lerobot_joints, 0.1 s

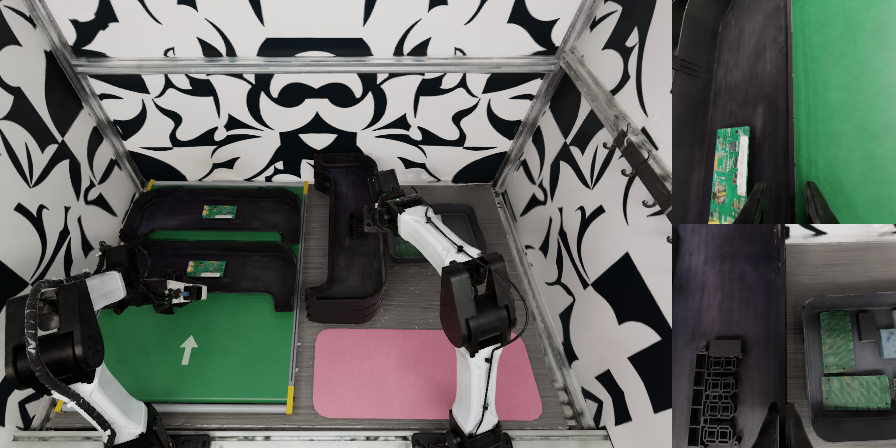R joints 19 117 96 -35 10 17, 508 -168 129, 57 1 -82, -1 -100 -2, 4. L joints 20 102 52 -22 44 113, 352 296 46, 40 -61 -69, -86 1 -51, 24. Camera -104 -43 911, 61 -1 -79, -1 -100 1
{"right_j1.pos": 18.6, "right_j2.pos": 117.4, "right_j3.pos": 95.9, "right_j4.pos": -35.3, "right_j5.pos": 9.6, "right_j6.pos": 16.6, "right_grip.pos": 4, "left_j1.pos": 19.8, "left_j2.pos": 102.4, "left_j3.pos": 51.8, "left_j4.pos": -21.9, "left_j5.pos": 43.9, "left_j6.pos": 113.0, "left_grip.pos": 27}

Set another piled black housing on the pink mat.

{"right_j1.pos": 18.5, "right_j2.pos": 116.4, "right_j3.pos": 98.0, "right_j4.pos": -38.1, "right_j5.pos": 9.1, "right_j6.pos": 16.6, "right_grip.pos": 0, "left_j1.pos": 20.1, "left_j2.pos": 99.3, "left_j3.pos": 51.9, "left_j4.pos": -26.4, "left_j5.pos": 42.2, "left_j6.pos": 113.4, "left_grip.pos": 27}
